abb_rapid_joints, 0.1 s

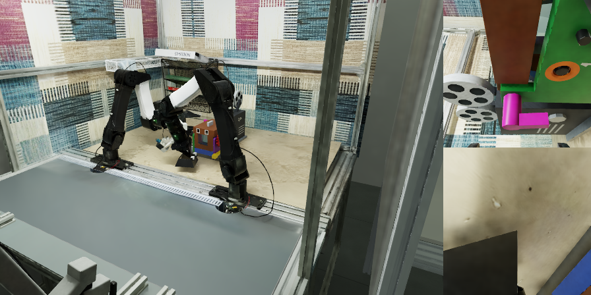R joints 78 106 72 -58 26 -30, 140 -4 55, 40 -11 -91, 88 33 35, 3. L joints -13 110 32 77 50 90, 364 89 123, 46 -89 -2, -3 1 -100, 51. Camera -864 -705 576, 82 44 -37, 47 -88 0
T_ROB_R: MoveAbsJ [78.2,105.8,72.3,-57.8,26.1,-29.9], vmax, fine, tool0;
T_ROB_R: g_MoveTo 3.0;
T_ROB_L: MoveAbsJ [-13.3,110.3,31.9,77.3,50.0,90.4], vmax, fine, tool0;
T_ROB_L: g_MoveTo 51.5;

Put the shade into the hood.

T_ROB_R: MoveAbsJ [74.6,101.7,78.6,-65.4,19.7,-22.0], vmax, fine, tool0;
T_ROB_R: g_MoveTo 0.0;
T_ROB_L: g_MoveTo 52.1;
